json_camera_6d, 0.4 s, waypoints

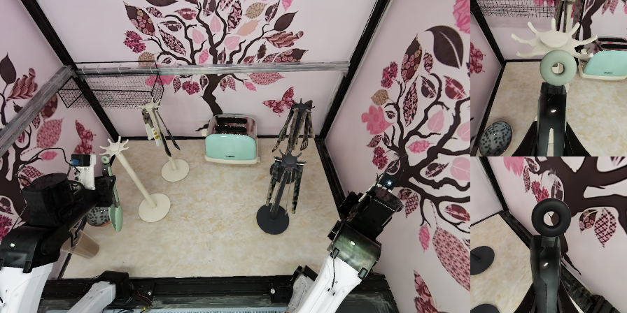R 375 127 606, 59 -20 78, 75 51 -43, 18. L -374 68 629, 5 -41 91, 100 2 -4, 24. Camera 883, -2 -64 -77
{"right": {"position": [0.375, 0.127, 0.606], "rotation": [0.308, -0.839, -0.449, 0.746, 0.506, -0.432], "gripper": 0.018}, "left": {"position": [-0.374, 0.068, 0.629], "rotation": [0.001, -0.913, -0.408, 0.999, 0.020, -0.041], "gripper": 0.024}}

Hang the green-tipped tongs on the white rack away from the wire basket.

{"right": {"position": [0.375, 0.126, 0.605], "rotation": [0.311, -0.839, -0.447, 0.749, 0.506, -0.428], "gripper": 0.000}, "left": {"position": [-0.377, 0.068, 0.631], "rotation": [0.019, -0.913, -0.408, 0.998, 0.043, -0.050], "gripper": 0.000}}
